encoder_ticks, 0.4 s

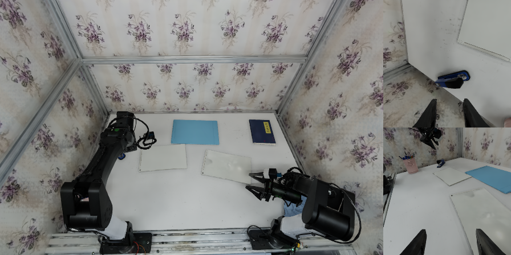R joints -28 83 27 -48 -81 -98, 208 -225 111, 43 89 -14, 89 -44 -11, 60. L joints -2 89 74 -44 -12 75, 389 324 174, 52 19 -83, -81 -22 -55, 30. Camera -129 56 882, 65 -3 -76, -3 -100 2
1725,2997,2351,1503,1124,936,60,2024,3060,2895,1544,1912,2905,30

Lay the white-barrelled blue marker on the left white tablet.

1725,2998,2355,1502,1124,933,60,2121,3060,2953,1386,1911,2952,29
